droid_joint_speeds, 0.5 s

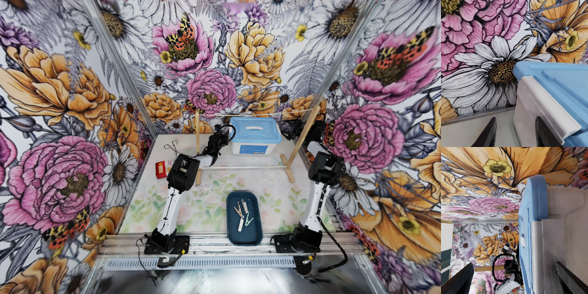R joints -22 145 117 26 -79 89, 604 -362 210, 53 85 -1, -1 0 -100, 89. L joints -25 137 92 45 -3 -10, 608 23 162, 92 -38 -1, -38 -91 17, 43. Camera -67 58 795, 65 -1 -76, -1 -100 0

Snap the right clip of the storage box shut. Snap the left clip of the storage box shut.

[0.00, 0.01, 0.02, -0.01, 0.00, 0.00, 0.07, 0.00, 0.00, 0.00, -0.01, -0.01, 0.00, 0.54]
